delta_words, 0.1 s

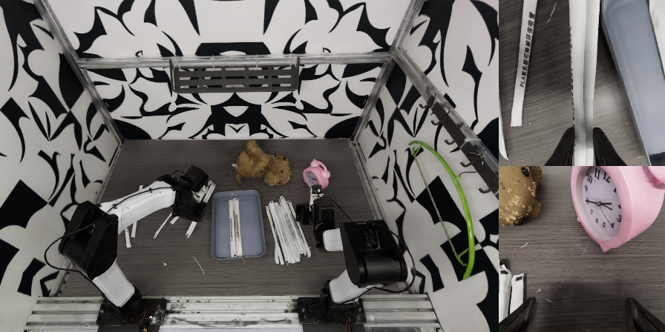R 234 863 496, 3 59 81, 100 -3 -1, 84. L -199 828 436, 5 99 15, 95 0 -31, 15. Camera 894, -1 78 63, 100 1 0

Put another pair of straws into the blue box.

R right 0 L right 71 up 27 near 27 ccw 15 close 1
